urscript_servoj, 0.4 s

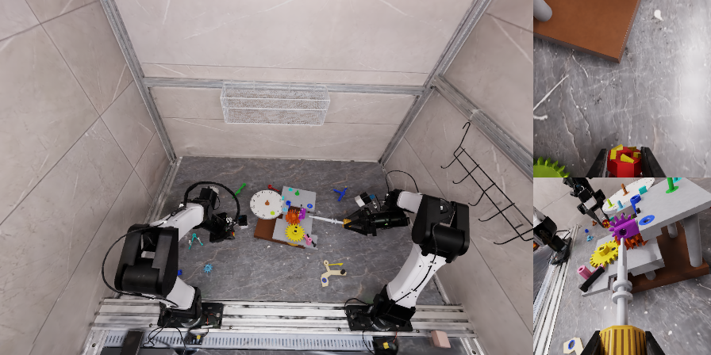R joints -17 113 67 -83 -65 -103, 285 -236 129, 3 95 -32, 88 -18 -45, 32. L joints -5 88 47 -42 27 77, 263 204 61, 8 -47 -88, -99 -10 -4, 25. Camera -119 83 849, 65 -1 -76, 1 -100 3
servoj([-0.3030, 1.9760, 1.1761, -1.4543, -1.1376, -1.8022]) # right
rq_move(169) # right
servoj([-0.0801, 1.5287, 0.8277, -0.7327, 0.4705, 1.3521]) # left
rq_move(186) # left

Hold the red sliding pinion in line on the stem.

servoj([-0.3030, 1.9760, 1.1761, -1.4529, -1.1376, -1.8035]) # right
rq_move(199) # right
servoj([-0.2043, 1.3845, 0.8864, -0.8528, 0.4632, 1.2546]) # left
rq_move(218) # left
